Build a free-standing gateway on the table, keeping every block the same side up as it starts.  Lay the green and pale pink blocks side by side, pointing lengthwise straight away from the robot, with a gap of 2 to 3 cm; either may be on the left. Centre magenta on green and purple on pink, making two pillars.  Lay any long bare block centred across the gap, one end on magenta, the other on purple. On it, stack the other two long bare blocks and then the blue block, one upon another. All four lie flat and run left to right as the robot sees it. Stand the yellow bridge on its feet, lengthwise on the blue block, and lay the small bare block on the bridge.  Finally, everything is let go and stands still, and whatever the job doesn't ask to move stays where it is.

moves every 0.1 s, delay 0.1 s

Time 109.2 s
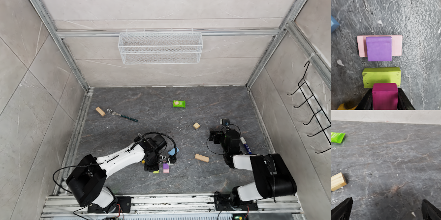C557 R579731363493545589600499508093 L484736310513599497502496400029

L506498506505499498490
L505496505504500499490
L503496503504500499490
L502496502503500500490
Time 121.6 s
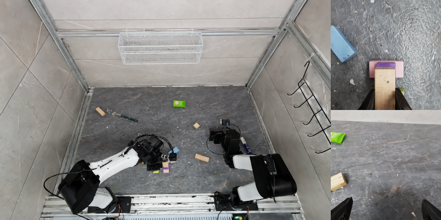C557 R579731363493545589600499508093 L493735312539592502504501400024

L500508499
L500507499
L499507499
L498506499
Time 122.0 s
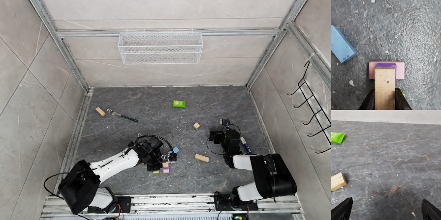C557 R579731363493545589600499508093 L493735312540592503504502400024

L498506498
L498506498
L498506498
L498506498
L498503499
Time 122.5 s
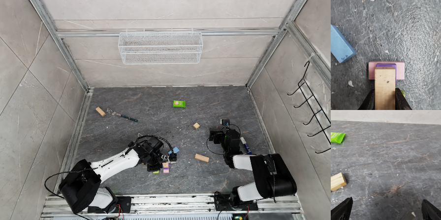C557 R579731363493545589600499508093 L493736312539592503504501400024

hold
hold
hold
R498499497498497500500 L500500500500500500525
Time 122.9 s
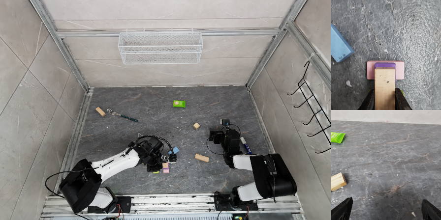C557 R579731363493545589600499508093 L493737311538592502504501400024

R496497494496495500500 L500500500500500500525
R488494484489486499500 L500500500500500500521
R482491476483479498500
R476492467477472495495 L500496500
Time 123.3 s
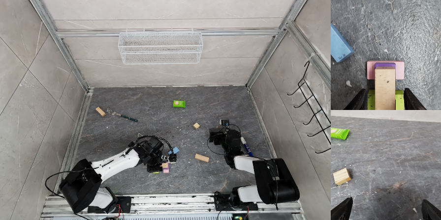C557 R578729361488549586599499515093 L493737311538592502504501400048

R470500458471467493495 L500492500
R467513448466464490485 L500477500
R468520441464463487488 L500463501
R468521437465463484479 L485457518501488499500
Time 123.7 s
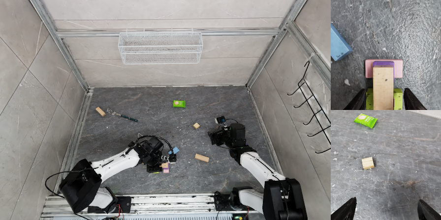C557 R571722356472562573592497538083 L492737311537593501504500400048

R467517435467462483485 L468459533501476499500
R469517435469462481480 L449474543499466500500
R473518436470463479488 L444484547499462501500
R479519438473466477489 L445490548499462501500
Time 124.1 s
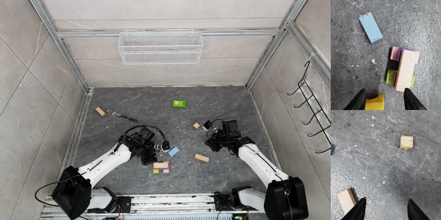C557 R559724342463585538568497573054 L483726321537592511528500404048

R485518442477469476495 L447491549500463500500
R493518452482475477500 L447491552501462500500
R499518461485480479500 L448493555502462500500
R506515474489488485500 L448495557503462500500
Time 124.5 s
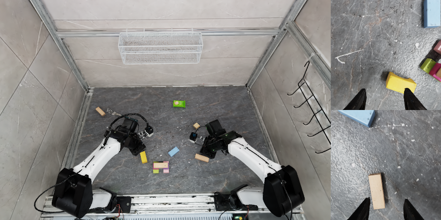C557 R551728331472595514543500590046 L467726332530593521560499420048

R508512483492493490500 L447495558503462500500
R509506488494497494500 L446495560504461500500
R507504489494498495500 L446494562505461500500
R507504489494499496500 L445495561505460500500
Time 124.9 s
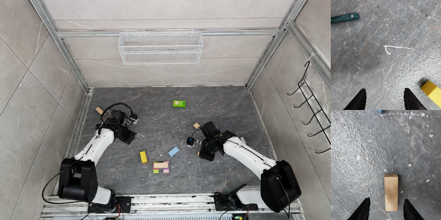C557 R551731327481598507534499594046 L448728349517594530589499454048

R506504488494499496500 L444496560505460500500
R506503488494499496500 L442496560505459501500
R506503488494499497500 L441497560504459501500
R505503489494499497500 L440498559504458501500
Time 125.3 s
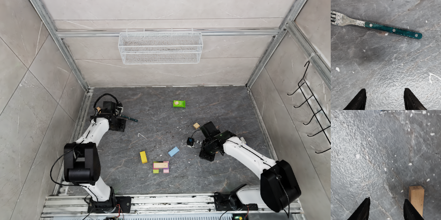C557 R551732326482598506534500594046 L432730366503594535600499492048

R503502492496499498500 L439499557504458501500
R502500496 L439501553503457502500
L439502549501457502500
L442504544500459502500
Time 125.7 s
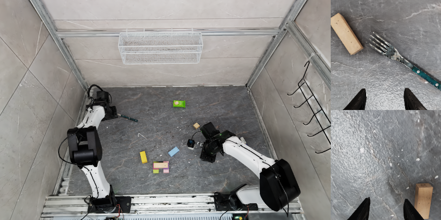C557 R552732324484599502533503594046 L416733385488593536595500532048

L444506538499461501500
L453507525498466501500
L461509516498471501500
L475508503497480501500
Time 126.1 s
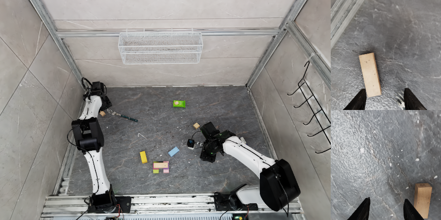C557 R552732324484599502533503594046 L401736401477592532578498563048

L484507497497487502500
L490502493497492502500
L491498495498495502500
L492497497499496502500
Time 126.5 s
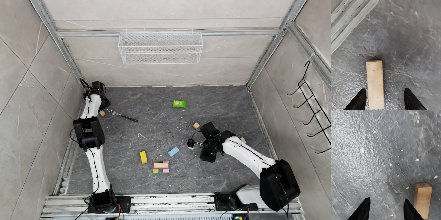C557 R552732324484599502533503594046 L398739402474593527570499572048

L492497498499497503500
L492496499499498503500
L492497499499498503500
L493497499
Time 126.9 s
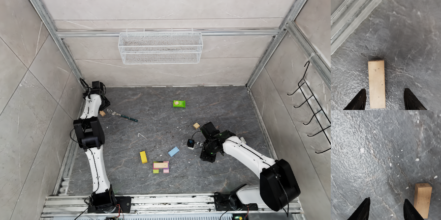C557 R552732324484599502533503594046 L398739402473593526569500572048

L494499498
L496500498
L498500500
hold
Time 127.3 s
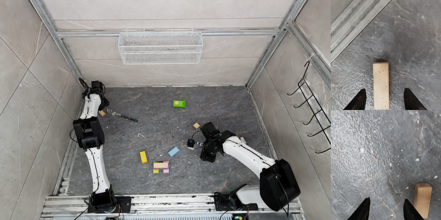C557 R552732324484599502533503594046 L396738401471592525568502573048

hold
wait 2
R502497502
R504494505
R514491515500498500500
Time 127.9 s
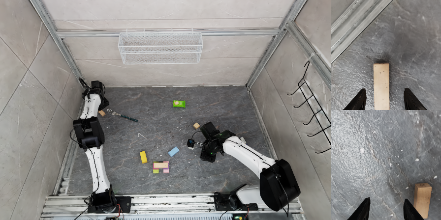C557 R552732325484599503533503595046 L396738401471592525568502573048

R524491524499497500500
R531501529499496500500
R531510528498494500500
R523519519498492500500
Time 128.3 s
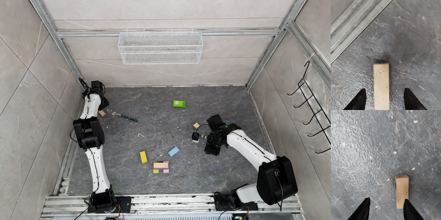C557 R559729333484599503533502594046 L396738401471592525568502573048

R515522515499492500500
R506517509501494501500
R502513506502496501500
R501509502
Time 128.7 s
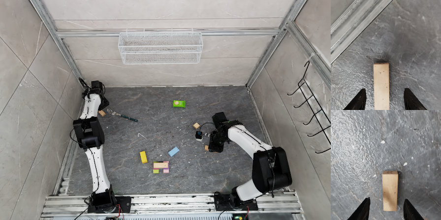C557 R564734338484599500528504596046 L396738401471592525568502573048

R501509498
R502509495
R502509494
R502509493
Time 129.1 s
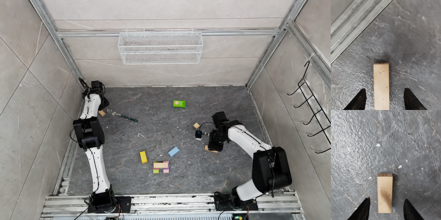C557 R564734339484599503527502596046 L396738401471592525568502573048

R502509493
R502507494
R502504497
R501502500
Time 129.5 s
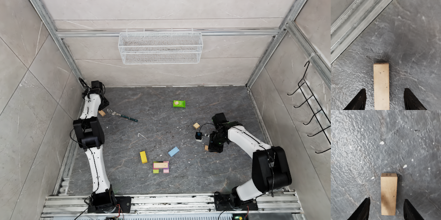C557 R564736338484599501527504596046 L396738401471592525568502573048

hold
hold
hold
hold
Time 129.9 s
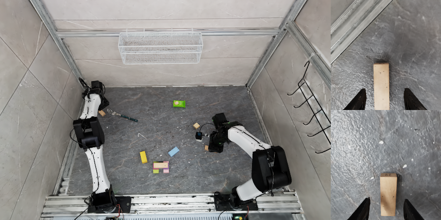C557 R564737338484599501527504596046 L396738401471592525568502573048

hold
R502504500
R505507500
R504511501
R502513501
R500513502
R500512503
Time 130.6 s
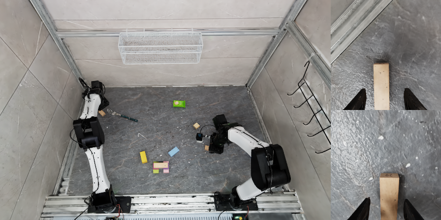C557 R566740337484599500527505596046 L396738401471592525568502573048

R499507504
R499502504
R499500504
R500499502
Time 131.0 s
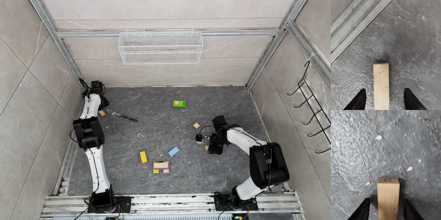C557 R566743338484599500527504596046 L396738401471592525568502573048

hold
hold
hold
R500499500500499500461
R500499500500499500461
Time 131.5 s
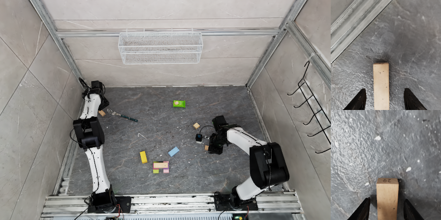C557 R566743338484599501527504596036 L396738401471592525568502573048

R500499501500499500481
R500499501500500500484
R500499501500500500484
R500499501500500500484
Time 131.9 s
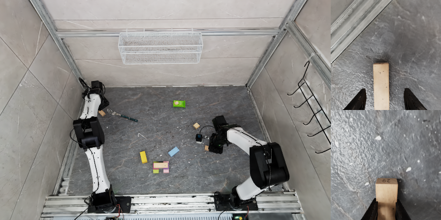C557 R566743338484599501526504596024 L396738401471592525568502573048

R500493501
R500486501
R486472496500498500490
R473459494501497500490
R451457486502495501490
R437461478502494500490
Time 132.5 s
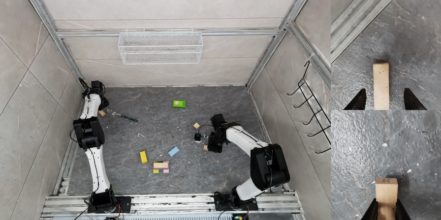C557 R561737337483599500523504597024 L396738401471592525568502573048

R431470472500495499490
R431475472499497499490
R431478475500498499490
R430482477500499498490
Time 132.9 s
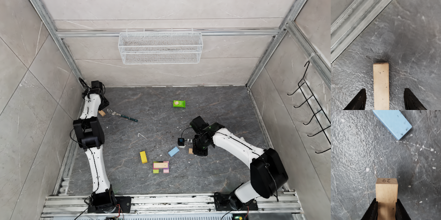C557 R537728328482598498509504600024 L396738401471592525568502573048

R430488477500499497490
R429490477501499498490
R434493479502499498490
R437496481502499499490
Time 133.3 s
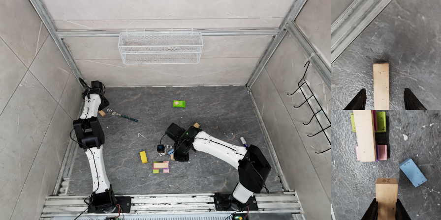C557 R516725320483598496502505600024 L396738401471592525568502573048

R450502486502500499490
R461508490502500499490
R478509496503502499490
R488507500503502500490
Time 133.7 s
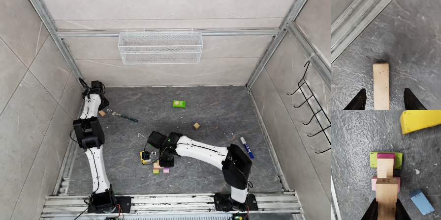C557 R498727313486599494497506600024 L396738402471592525568502573048

R492501503504502501490
R493499504504502502490
R494499503503501501490
R494499503503501501490
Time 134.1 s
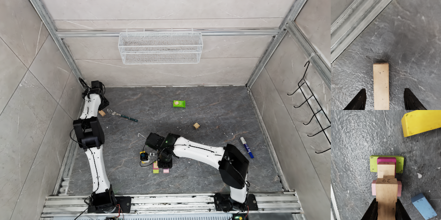C557 R497729313486599494498506600024 L396738402471592525568502573048

R495499502503501501490
R495499502503501501490
R495499502
R496499501
R497499501
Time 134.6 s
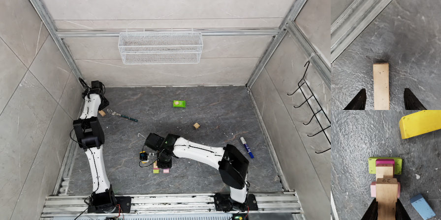C557 R496729313485599496498504600024 L396738402471592525568502573048

R498499501
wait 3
R496500498
R493501497
R491502496
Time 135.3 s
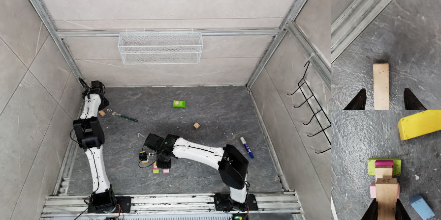C557 R495729313485599497499503600024 L396738402471592525568502573048

R493501498
R496502499
R498503501
R499504501
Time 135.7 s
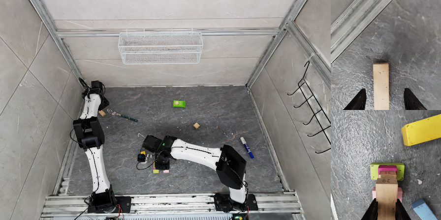C557 R493730312485599497498503600024 L396738402471592525568502573048

R500506500
R501506500
R502506499
R503506498
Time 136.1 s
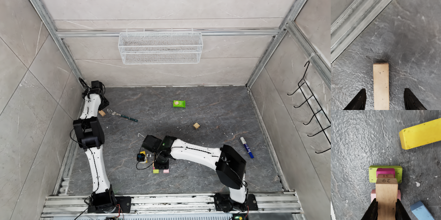C557 R492730313484599498498502600024 L396738402471592525568502573048

R504505498
R504505498
R504505498
R504504498
R503503499
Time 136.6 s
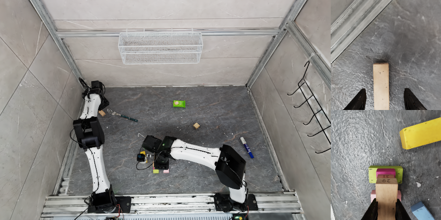C557 R493731313484599497498502600024 L396738402471592525568502573048

R502501499
hold
hold
hold
R500500500500501500526 L500496500
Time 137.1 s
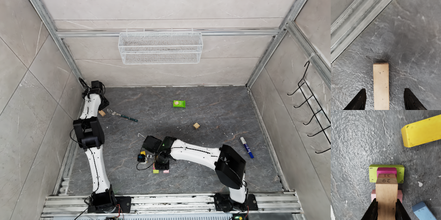C557 R493731312485599497498503600024 L396738402471592525568502573048

R500500500500501500526 L500491500
R500500500500500500520 L500493499
L501498498
R500495500 L501502495
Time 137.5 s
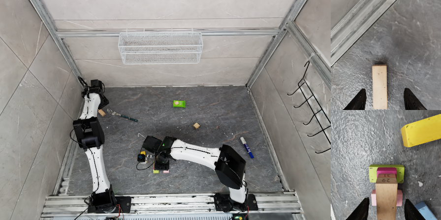C557 R493731312485599497499503600049 L396736403470592527568501573048

R500490500 L501502495
R500474500 L501503495
R500458500 L501503495
R514451515501508501500 L501503495
R533453527501515501500 L501503495
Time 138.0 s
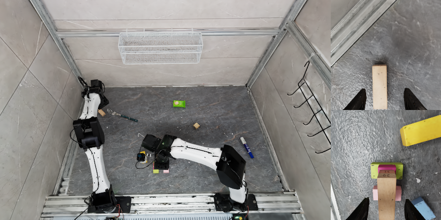C557 R493726313485599497499503600049 L396736403470592527568501573048

R555466538500522500500 L501502496
R566473548500526500500 L501502496
R568484548500526500500 L500502497
R565492545500525500500 L500501498
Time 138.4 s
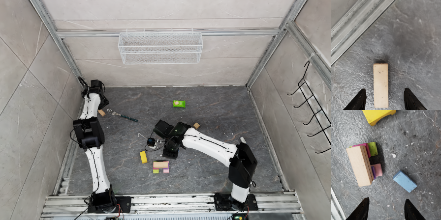C557 R507718325485599500521503598049 L396736402471592525568501573048

R563496544500524500500
R561495545501524501500
R560494547503524502500
R559494548504524502500
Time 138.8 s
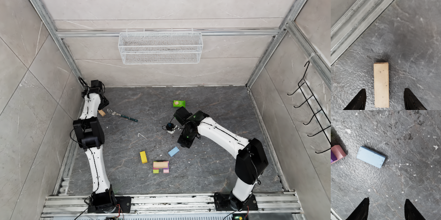C557 R528720340488599502547504588049 L396737402471592525568502573048

R559496548504523502500
R558497549504523502500
R554499547503522501500
R550502547502521501500
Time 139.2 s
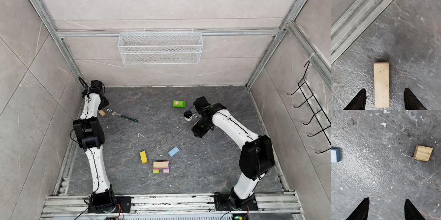C557 R549721354488599506569503572049 L396737401471592525568502573048

R539500542503517501500
R533498536503515501500
R521495525503510501500
R513494519503507501500
